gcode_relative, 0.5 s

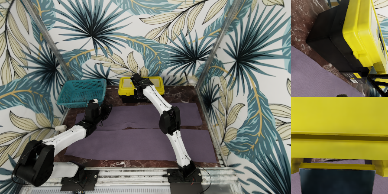R 491 -51 155, 45 1 -89, 5 -100 1, 60. L 389 156 175, 85 -35 -39, 20 -46 87, 0. Camera -120 -61 891, 63 -2 -77, -1 -100 1

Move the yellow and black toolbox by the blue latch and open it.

T1 G91 G1 X-1.7 Y-0.2 Z-1.2 A-0.1 B0.4 C-0.2 S88.0
